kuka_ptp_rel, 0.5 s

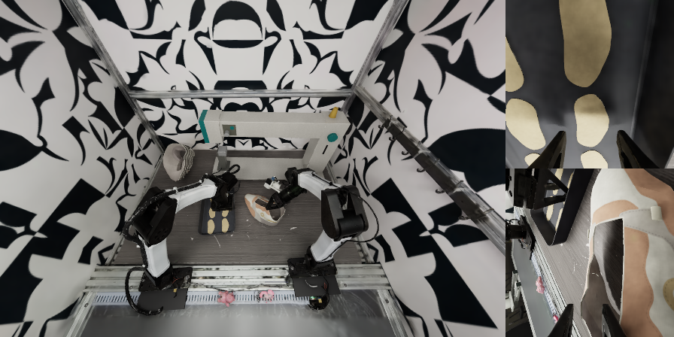R joints 8 98 62 -62 -47 -28, 246 -149 98, -19 71 -68, 44 -55 -71, 25. L joints -37 113 78 -52 -1 -36, 282 77 28, 1 -1 -100, -3 -100 1, 48. Camera -71 -41 802, 62 -5 -78, -7 -100 1

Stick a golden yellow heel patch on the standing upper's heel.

R: PTP_REL {A1 1.88, A2 -0.45, A3 -2.31, A4 2.75, A5 -0.07, A6 2.71}
R: GRIP(23.5)
L: PTP_REL {A1 -0.13, A2 1.15, A3 -0.88, A4 1.26, A5 -0.29, A6 -0.09}
L: GRIP(46.9)
